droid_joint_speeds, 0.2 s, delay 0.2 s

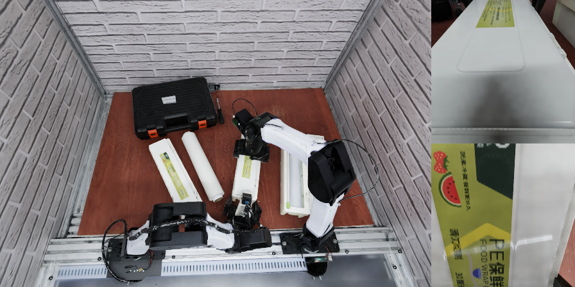R joints 32 108 84 -62 3 44, 313 -117 74, 6 -1 -100, -21 -98 0, 88. L joints -89 121 57 6 -67 -55, 159 -81 25, 92 -19 -35, -21 -98 -2, 84. Camera -98 44 878, 51 -3 -86, -4 -100 1

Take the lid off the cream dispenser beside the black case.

[-0.16, -0.30, -0.34, 0.33, -0.32, -0.13, 0.52, 0.00, 0.04, -0.02, 0.06, 0.00, 0.03, 0.56]
